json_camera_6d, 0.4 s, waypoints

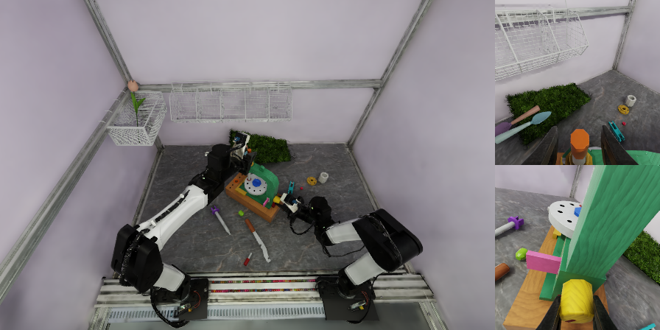R 139 157 875, -76 -32 57, 54 -80 27, 28. L 7 -48 771, 56 -46 69, 82 44 -37, 39. Camera 888, 0 -63 -78
{"right": {"position": [0.139, 0.157, 0.875], "rotation": [-0.366, -0.512, -0.777, 0.536, -0.799, 0.274], "gripper": 0.028}, "left": {"position": [0.007, -0.048, 0.771], "rotation": [0.127, -0.771, -0.624, 0.820, 0.435, -0.371], "gripper": 0.039}}

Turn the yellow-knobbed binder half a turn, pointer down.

{"right": {"position": [0.140, 0.154, 0.872], "rotation": [-0.490, -0.319, -0.811, 0.489, -0.871, 0.046], "gripper": 0.000}, "left": {"position": [0.007, -0.048, 0.771], "rotation": [0.127, -0.770, -0.625, 0.821, 0.436, -0.370], "gripper": 0.040}}
